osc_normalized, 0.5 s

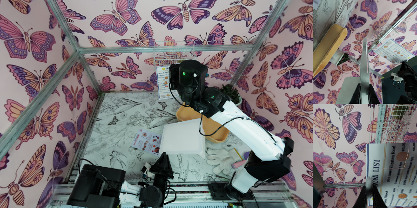R 409 -5 491, 98 17 -9, -8 -8 -99, 8. L 134 33 190, 97 -24 1, 13 59 80, 13. Camera -49 69 799, 63 0 -77, -1 -100 -1

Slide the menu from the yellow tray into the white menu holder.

[0.031, 0.064, -0.002, 0.000, 0.000, 0.000, 1.00, 0.007, 0.009, 0.029, 0.343, -0.073, -0.060, 1.00]
